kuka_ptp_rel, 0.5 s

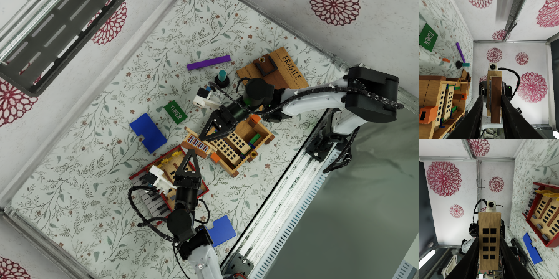R joints 25 95 41 53 -49 91, 319 -6 233, 26 97 1, 0 1 -100, 31. L joints -24 84 30 52 36 -90, 317 54 228, 49 -87 -1, 1 -1 100, 29. Camera 219 106 985, 11 -15 -98, -81 -59 0

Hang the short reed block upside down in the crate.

R: PTP_REL {A1 -0.40, A2 -3.12, A3 0.96, A4 -9.73, A5 -0.46, A6 -4.98}
R: GRIP(21.2)
L: PTP_REL {A1 9.22, A2 -5.68, A3 -3.46, A4 -1.22, A5 9.63, A6 0.27}
L: GRIP(29.9)
